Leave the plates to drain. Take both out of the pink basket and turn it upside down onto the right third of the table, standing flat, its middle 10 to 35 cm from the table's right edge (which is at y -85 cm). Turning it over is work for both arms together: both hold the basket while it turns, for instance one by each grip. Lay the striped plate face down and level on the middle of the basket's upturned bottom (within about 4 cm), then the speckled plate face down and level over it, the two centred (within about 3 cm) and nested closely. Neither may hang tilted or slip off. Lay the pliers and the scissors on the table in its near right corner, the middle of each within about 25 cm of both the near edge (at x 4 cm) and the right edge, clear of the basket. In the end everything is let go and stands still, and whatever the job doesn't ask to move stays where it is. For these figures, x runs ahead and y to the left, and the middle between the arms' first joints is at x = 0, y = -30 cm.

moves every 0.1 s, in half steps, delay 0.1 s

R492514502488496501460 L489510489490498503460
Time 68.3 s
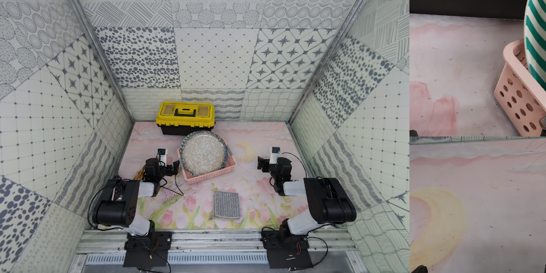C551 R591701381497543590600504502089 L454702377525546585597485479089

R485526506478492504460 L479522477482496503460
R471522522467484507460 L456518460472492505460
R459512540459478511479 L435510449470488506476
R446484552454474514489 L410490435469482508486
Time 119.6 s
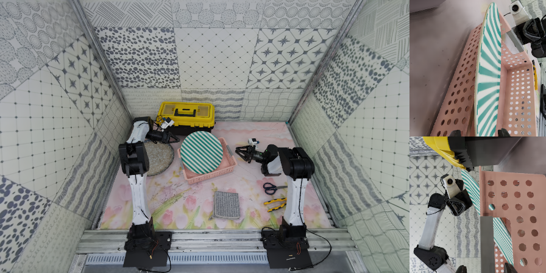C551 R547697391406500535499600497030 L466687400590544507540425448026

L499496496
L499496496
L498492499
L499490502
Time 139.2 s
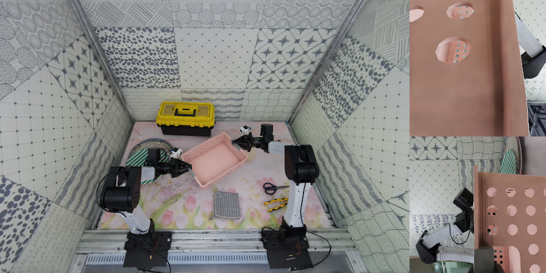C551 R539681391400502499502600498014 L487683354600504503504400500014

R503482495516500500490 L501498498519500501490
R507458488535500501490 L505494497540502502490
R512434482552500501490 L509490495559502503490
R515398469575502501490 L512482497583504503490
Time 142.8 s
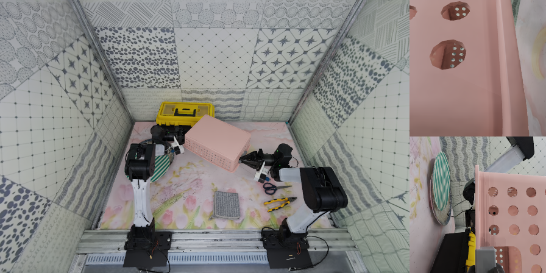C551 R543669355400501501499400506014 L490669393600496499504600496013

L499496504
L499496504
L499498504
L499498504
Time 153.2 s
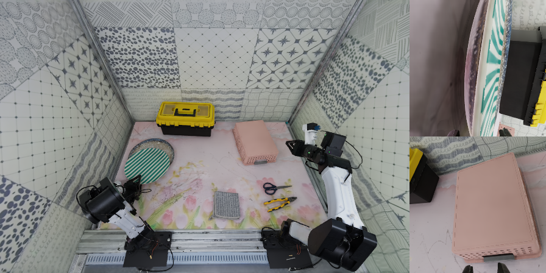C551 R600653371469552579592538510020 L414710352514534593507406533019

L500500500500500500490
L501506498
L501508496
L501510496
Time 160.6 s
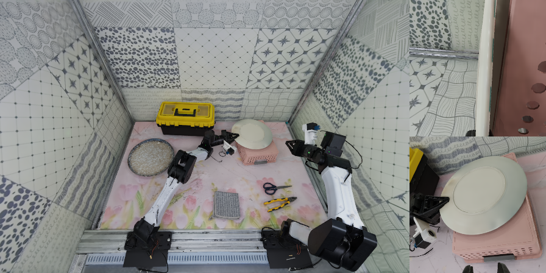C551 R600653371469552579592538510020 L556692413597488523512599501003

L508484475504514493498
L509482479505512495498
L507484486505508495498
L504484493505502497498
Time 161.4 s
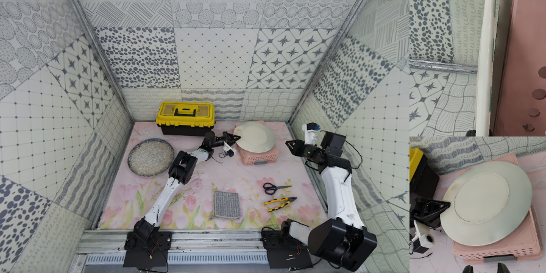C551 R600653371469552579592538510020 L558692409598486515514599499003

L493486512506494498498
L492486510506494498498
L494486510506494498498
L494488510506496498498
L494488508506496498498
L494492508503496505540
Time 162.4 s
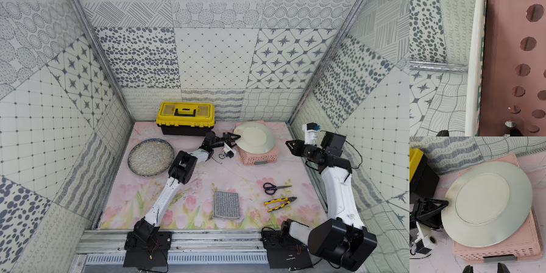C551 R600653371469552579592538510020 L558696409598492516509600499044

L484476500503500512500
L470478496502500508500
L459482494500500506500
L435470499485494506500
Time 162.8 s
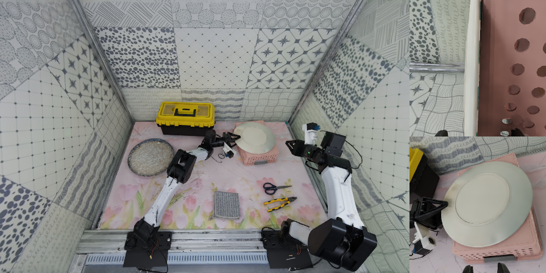C551 R600653371469552579592538510020 L557695408599497516503600499045

L418454503476490504500
L398424498456478499500
L389402496441470497500
L377396473425458491500
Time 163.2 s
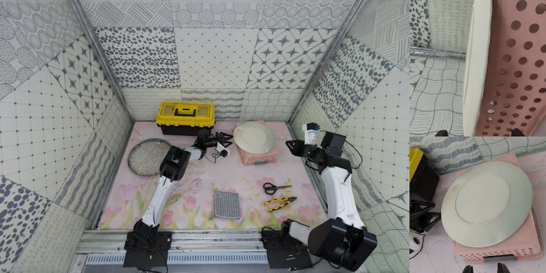C551 R600653371469552579592538510020 L544693407597504524500599483045

L369394458416450487500
L360420432411446484500
L357442420410442482500
L355478406409442479500
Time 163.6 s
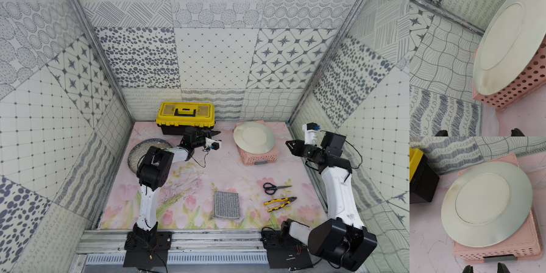C551 R600653371469552579592538510020 L523677399589513543512586450045

L356504402408442475500
L352524411408440465500
L349532424408438458500
L342534443407432446500
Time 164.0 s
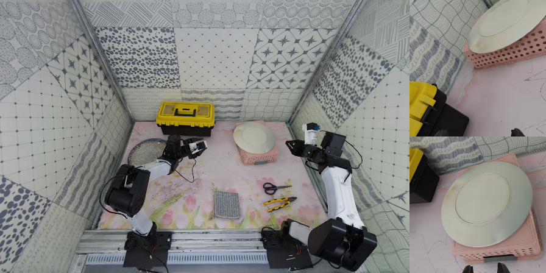C551 R600653371469552579592538510020 L500674385576524561540556428045

L339534456406428436500
L336534459410424425500
L337536455411420416500
L348540441418418408500
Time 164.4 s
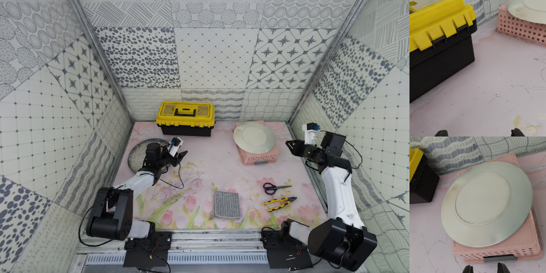C551 R600653371469552579592538510020 L471678380556533576578509438045

L360540432424418402500
L376544421431418398500
L387546416439418394500
L401544417451420395500
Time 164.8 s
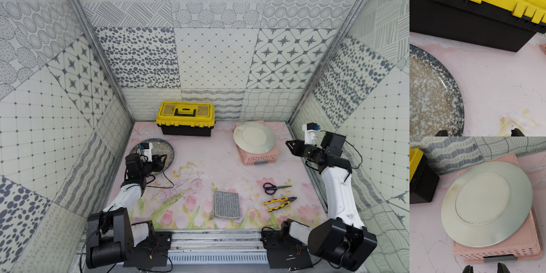C551 R600653371469552579592538510020 L443683371533540586589456486045

L411540422462424396500
L424542440477434405500
L434542454486442415500
L449554470493456425500
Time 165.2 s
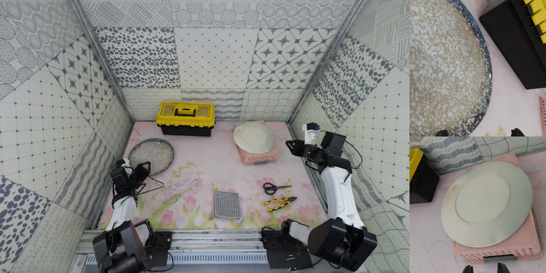C551 R600653371469552579592538510020 L425691359514544589556423530045

L455556485498466436500
L468562490498476447500
L480558489499484457500
L494540491502490468500
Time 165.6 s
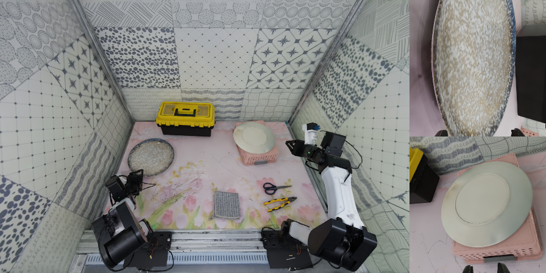C551 R600653371469552579592538510020 L417704354509549587519414547045

L497530490502494477500
L505510495505500486500
L505500497505502495500
L508494498505504497500
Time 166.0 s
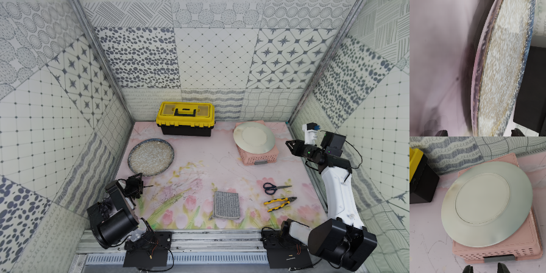C551 R600653371469552579592538510020 L415710353509550586507413549045

L510498497503504497500
L510498497503504497500
L509500495
L509500495
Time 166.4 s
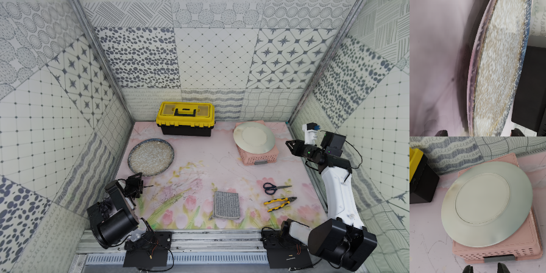C551 R600653371469552579592538510020 L415710353510548587507413548045

L505502497
hold
hold
hold
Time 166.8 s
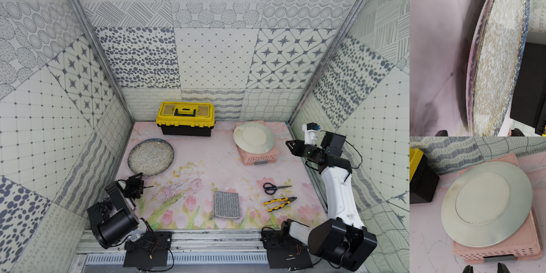C551 R600653371469552579592538510020 L416709353511547587507412547045

hold
hold
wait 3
L496498507501498502485
L493496512503496503485
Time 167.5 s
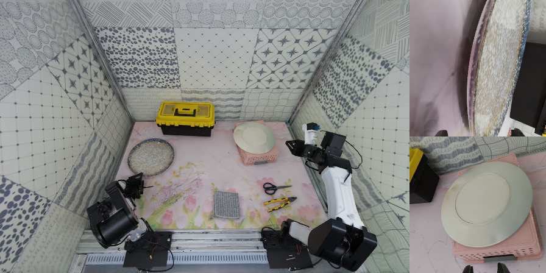C551 R600653371469552579592538510020 L416710353511547587506412547042

L492498523503496503492
L488498532503494503500
L492504541503496503500
L488502549505496505500
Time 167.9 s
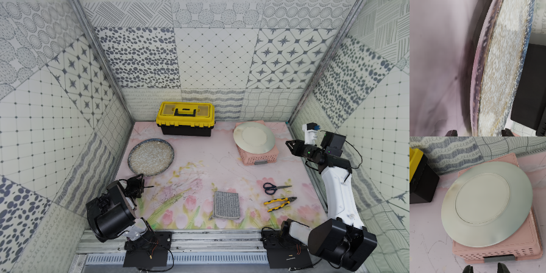C551 R600653371469552579592538510020 L417712354511548587505412548031

L489502553505496505500
L489498553505496505500
L492498548503496505500
L494504539
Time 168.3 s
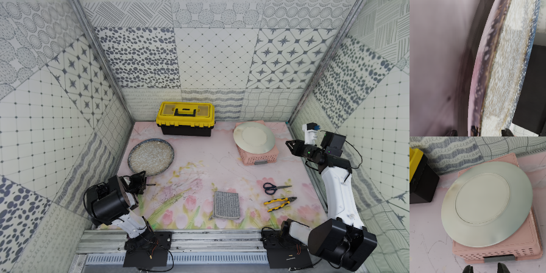C551 R600653371469552579592538510020 L417714360512548587506412547031

L495506528
L497508521498496501500
L495508514
L497506511
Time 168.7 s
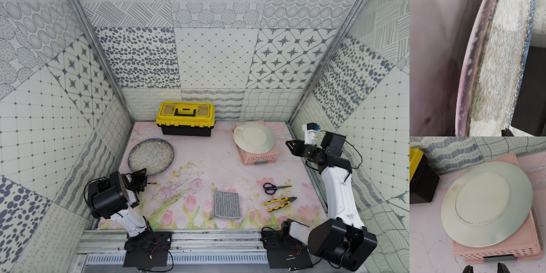C551 R600653371469552579592538510020 L418714364512546588507411545031

L496508509496496499500
L496508507496496499500
L496508507496496499500
L496508507494496500500
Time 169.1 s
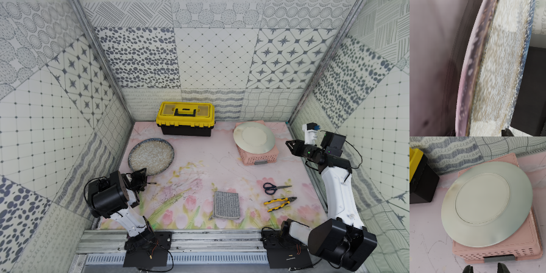C551 R600653371469552579592538510020 L418714364512546588507411545031

L498506507
L499506502
L499506498
L499506496
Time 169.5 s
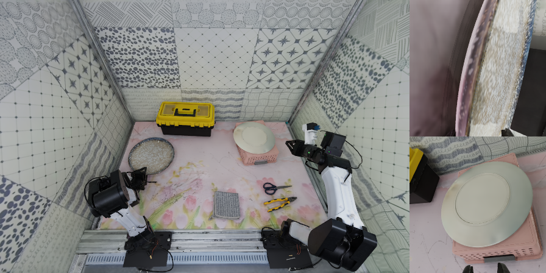C551 R600653371469552579592538510020 L417714366511546588507411546031

L499506496
L499506496
L499506496
L499506496
L501506496
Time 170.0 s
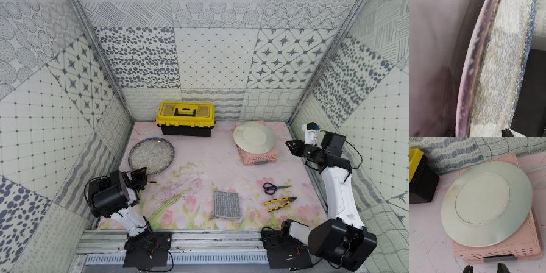C551 R600653371469552579592538510020 L417714366511547588507412546031

L501506496
L501506496498500501470
L501506496498500499470
L501492502506502500488
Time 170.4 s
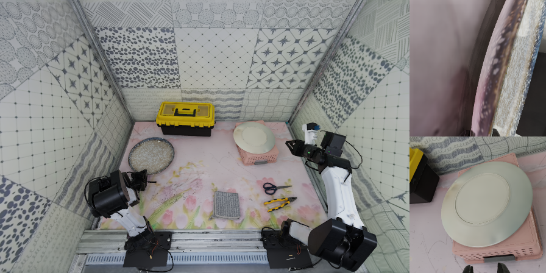C551 R600653371469552579592538510020 L417716365510550586505413550012

L503490503507504502491
L503490503507504502491
L503490503507504502491
L503490503507504502491
L503490503506504500491
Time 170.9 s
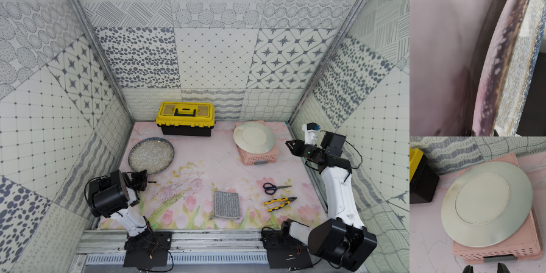C551 R600653371469552579592538510020 L417716365510550586505413550011

L503490505506504500491
L503490505506504500491
L503490505504504501491
L503490503
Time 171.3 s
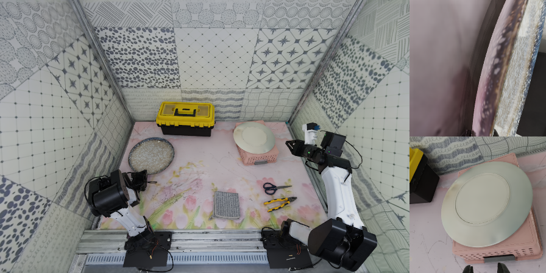C551 R600653371469552579592538510020 L417716365510550586505413549011

L503490503
L503490503
L503490503
L503492503
L503492503
L503470512508506500491
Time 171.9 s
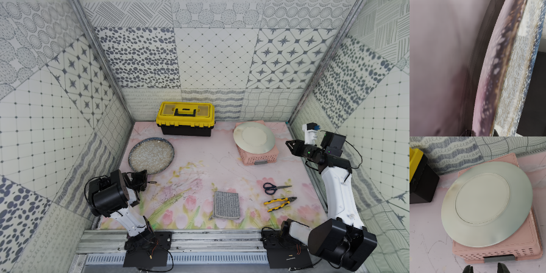C551 R600653371469552579592538510020 L417716365510549586506413549011

L505450517513508501491
L504414524518510504491
L500384531520510507491
L497362534519508509491
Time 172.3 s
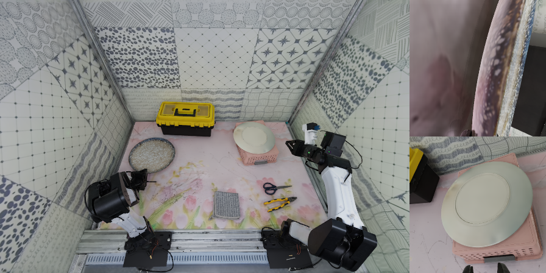C551 R600653371469552579592538510020 L418712364513549586506413548010

L494336541523508515491
L501316551520510520491
L510308560517512524491
L528316550508514529491
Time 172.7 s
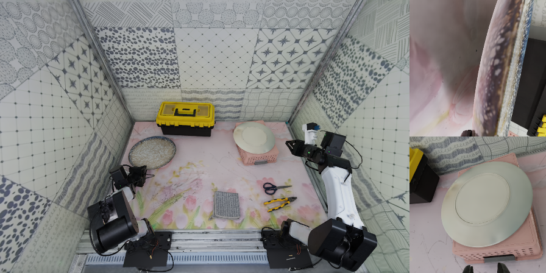C551 R600653371469552579592538510020 L421700365517554583505416554010

L542330534498516530491
L554342502487516530491
L560342478484518531491
L559336457492524541491
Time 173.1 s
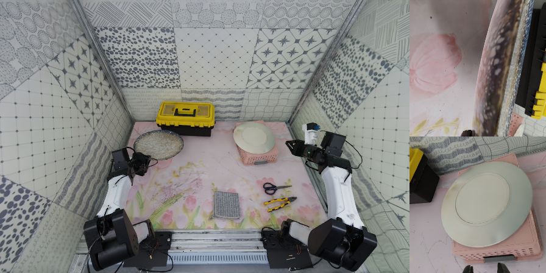C551 R600653371469552579592538510020 L432682367523565572520424562010

L556330446503532549491
L554334455516548560491
L553342465526560566491
L554362486534576572491
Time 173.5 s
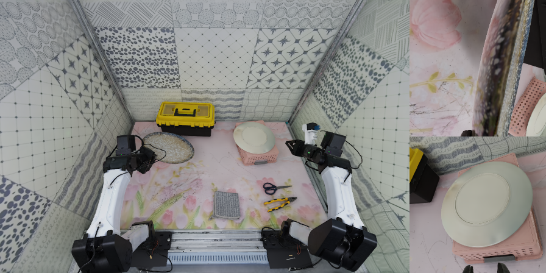C551 R600653371469552579592538510020 L445664357525577558548438562010

L556380502539588577491
L557400514541596576491
L557414518541602576491
L557416518546604573491
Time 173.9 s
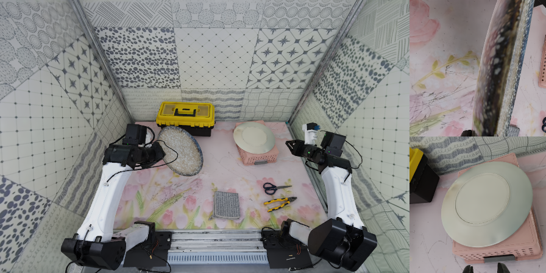C551 R600653371469552579592538510020 L457652352528582550587457522010

L558412518550606571491
L561408525561606566491
L563408533568608561491
L561410542579606556491
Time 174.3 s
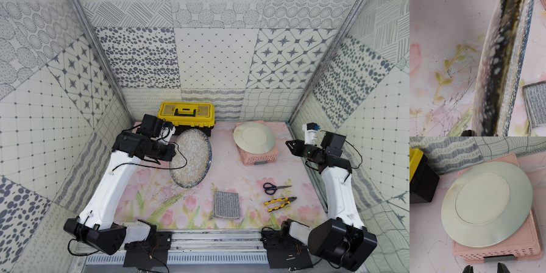C551 R600653371469552579592538510020 L470646351530585542591487461010

L559410549587604553491
L556410553594602551491
L558404561602600547491
L562394568609596543491
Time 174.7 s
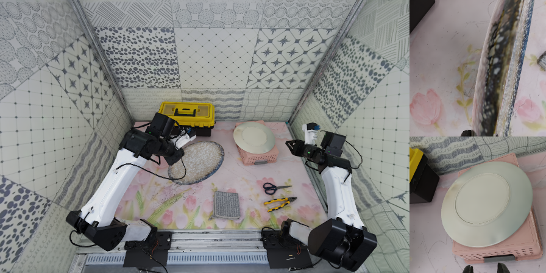C551 R600653371469552579592538510020 L480642350535583543552522417010

L566386569615594542491
L576370577622582532491
L584356581625572520491
L597332590630554498491
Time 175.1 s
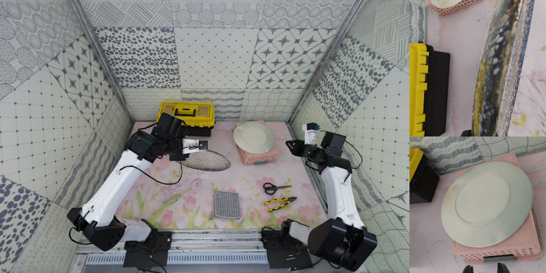C551 R600653371469552579592538510020 L491638352544574550496558418010

L604304596634542477491
L608290595635530456491
L606276586635524439491
L602282572626520435491
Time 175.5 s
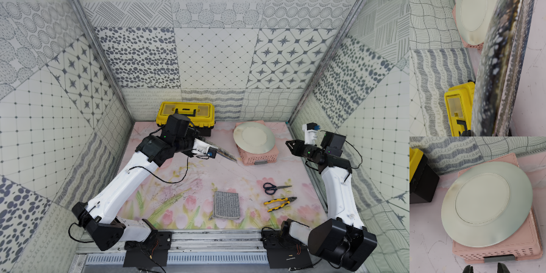C551 R600653371469552579592538510020 L505634360559555559474582449010

L601286560619520433491
L609294566607520434491
L617300574597520437491
L629306596585520440491
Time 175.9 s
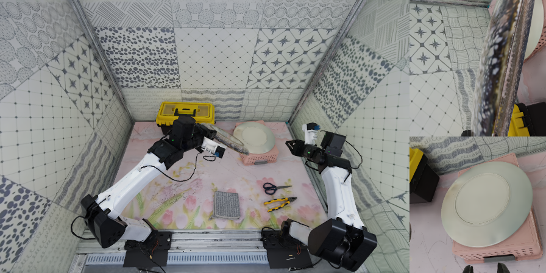C551 R600653371469552579592538510020 L517630367571534562478594473010

L632304608576518444492
L625296612572516444491
L606276602575512441491
L580270584579510433491
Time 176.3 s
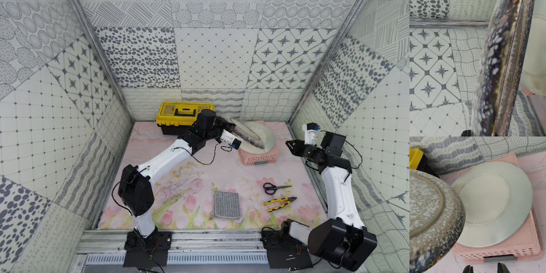C551 R600653371469552579592538510020 L540638384580529553478596481010

L565274574582506428491
L539300552580502427492
L522324537578498427492
L499352519573496431491
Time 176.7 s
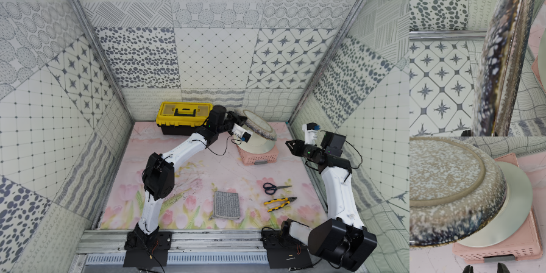C551 R600653371469552579592538510020 L555640396586514549487599494010

L483372507568492430492
L473390499563492434491
L471400499559490435492
L472410505552490440492
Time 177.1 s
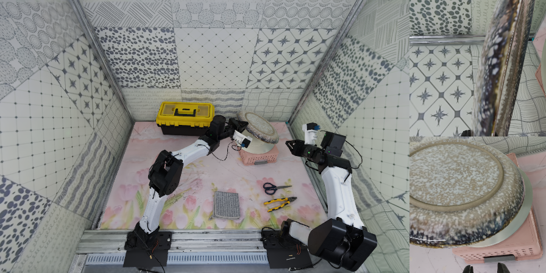C551 R600653371469552579592538510020 L558652397588504547495600501010

L473414509546488446492
L477416514536488455492
L482422517528486464492
L485450521518486474492
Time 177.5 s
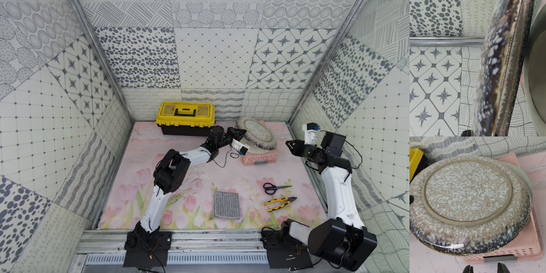C551 R600653371469552579592538510020 L559665397589500547499600502010

L488478524508486483492
L488498524501486489492
L488516524497486495492
L488516524497486495492
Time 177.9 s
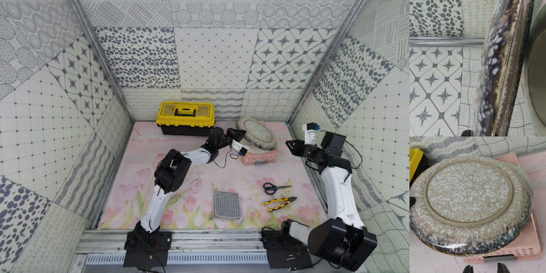C551 R600653371469552579592538510020 L559666397589499546500600503010

L488514524497486495492
L488512524495486495492
L488512524495486495492
L488512524495486495492
L488512524495486495492
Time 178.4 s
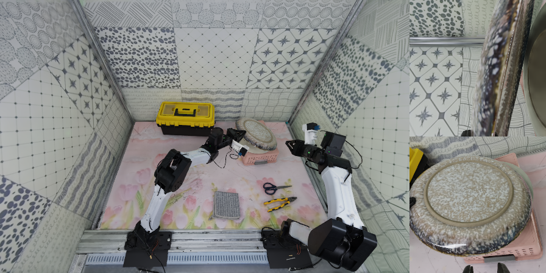C551 R600653371469552579592538510020 L558666397589499546500600503010

L490512523497486495492
L491510519497486497492
L491506519498488499492
L490504517498488501492
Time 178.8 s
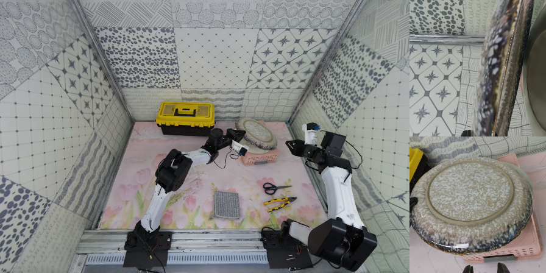C551 R600653371469552579592538510020 L559667398588497547503600501010

L490502515501490502492
L490502515501490502492
L490504515501490502492
L489502513501492502492
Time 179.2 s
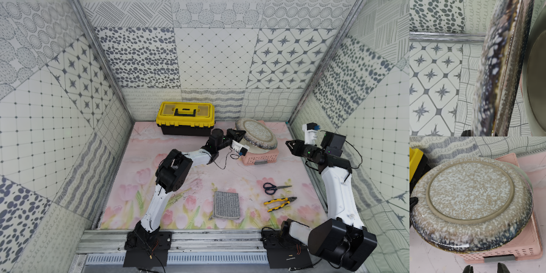C551 R600653371469552579592538510020 L559667398587497548503600501010

L490502511501494502492
L494502508
L495502505
L495502505
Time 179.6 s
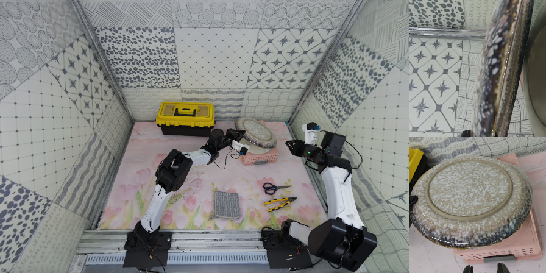C551 R600653371469552579592538510020 L558667399586497550503600501010

L495502505
L495502505
L497502505
L497502503
L497502503
L497502503
L497502503
L497502503
L497502503
L497502503
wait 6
L502512499497500505527
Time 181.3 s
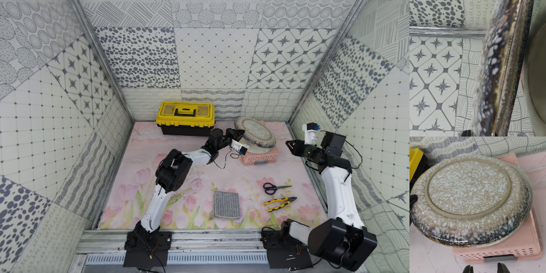C551 R600653371469552579592538510020 L558667400586497551503600501010

L502520499496500507527
L503536495492504510521
L525526470495514505500
L541520454495522505500
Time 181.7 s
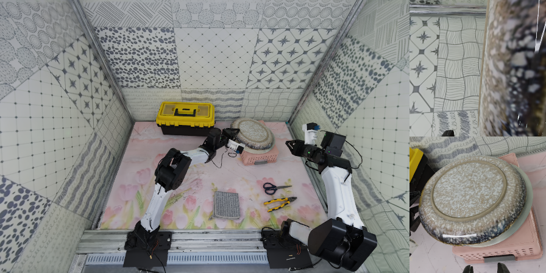C551 R600653371469552579592538510020 L551677406580510560492599494036

L547520450494524508500
L546524448489526513500
L546530448484526517500
L549512450483526515500
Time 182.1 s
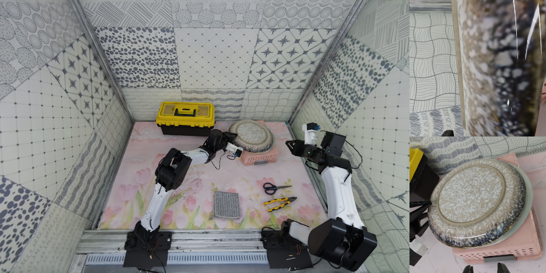C551 R600653371469552579592538510020 L549688406576526559479597485036

L552490453485526512500
L549462452490526503500
L544456447494526500500
L532458435493526496500
